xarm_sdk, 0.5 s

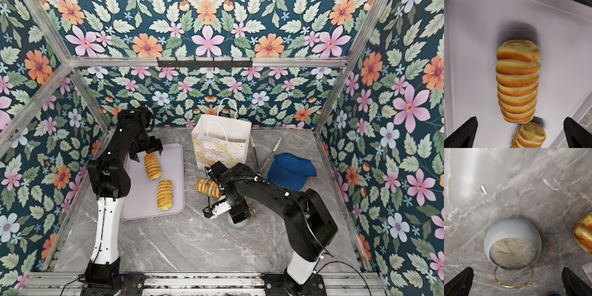R 241 -108 93, 3 -5 -100, 92 40 1, 93. L 489 269 95, 2 1 -100, 39 -92 0, 92. Camera -105 -61 893, 63 0 -78, 0 -100 0
right.set_servo_cartesian([241.2, -108.2, 93.1, 179.5, 3.5, 113.5])
right.set_gripper_position(837)
left.set_servo_cartesian([489.4, 269.0, 94.6, -179.9, -1.2, 23.2])
left.set_gripper_position(830)

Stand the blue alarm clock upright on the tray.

right.set_servo_cartesian([241.6, -118.2, 85.4, 180.7, 6.4, 112.4])
right.set_gripper_position(847)
left.set_servo_cartesian([489.4, 268.3, 98.5, -180.4, -1.5, 23.1])
left.set_gripper_position(832)
